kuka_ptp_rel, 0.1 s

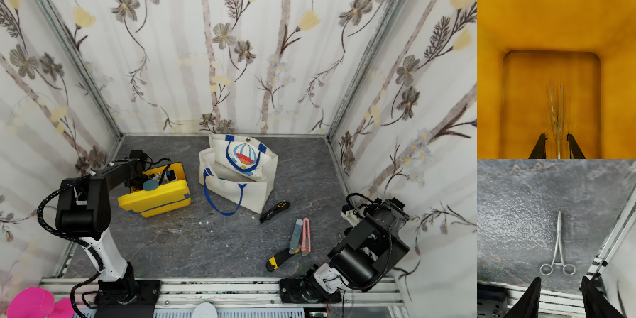R joints -52 84 51 -57 0 -64, 145 -487 68, 0 0 -100, 21 -98 0, 44. L joints 3 108 69 -45 20 70, 356 264 44, 10 -32 -94, -94 -34 1, 24. Camera -125 -43 891, 63 -2 -78, -1 -100 2

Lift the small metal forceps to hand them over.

R: PTP_REL {A1 -0.52, A2 0.84, A3 -1.86, A4 2.79, A5 -0.17, A6 0.06}
R: GRIP(45.4)
L: PTP_REL {A1 0.24, A2 -0.71, A3 1.98, A4 -1.97, A5 1.79, A6 -4.00}
L: GRIP(24.1)
